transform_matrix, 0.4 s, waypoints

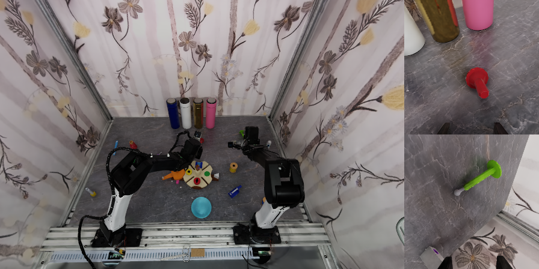R 447 -343 107, 71 -25 -66, 69 8 72, 36. L 452 -40 69, 83 -24 -50, -34 -93 -12, 36. Camera -141 -59 877, 64 -1 -77, -2 -100 0
right matrix: 0.125 0.689 0.714 0.447 0.966 0.081 -0.247 -0.343 -0.227 0.720 -0.655 0.107; gripper: 0.036
left matrix: 0.440 -0.345 0.829 0.452 -0.270 -0.931 -0.244 -0.040 0.857 -0.117 -0.502 0.069; gripper: 0.036

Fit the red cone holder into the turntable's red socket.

right matrix: 0.148 0.672 0.726 0.443 0.964 0.067 -0.259 -0.347 -0.222 0.738 -0.637 0.116
left matrix: 0.435 -0.357 0.826 0.451 -0.273 -0.927 -0.257 -0.046 0.858 -0.114 -0.501 0.065
